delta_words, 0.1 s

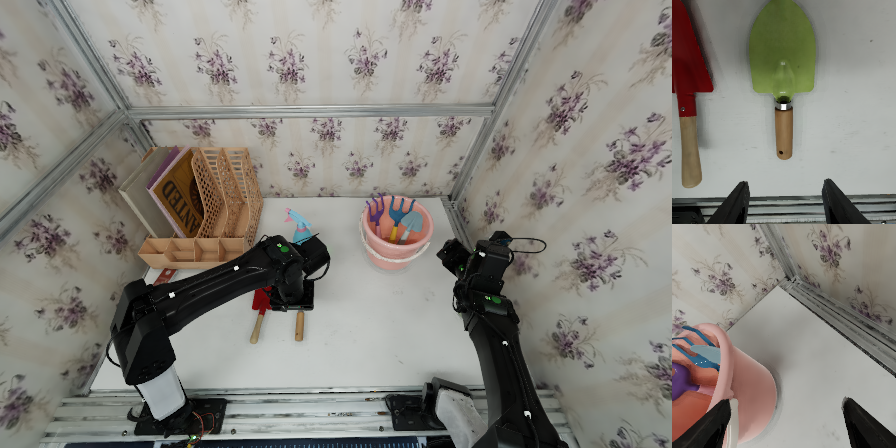R 334 590 396, 23 49 84, 76 44 -47, 79. L -104 679 284, 0 100 0, 100 0 2, 50. Camera 795, 0 76 65, 100 0 0

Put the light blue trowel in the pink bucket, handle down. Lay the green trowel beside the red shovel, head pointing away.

done
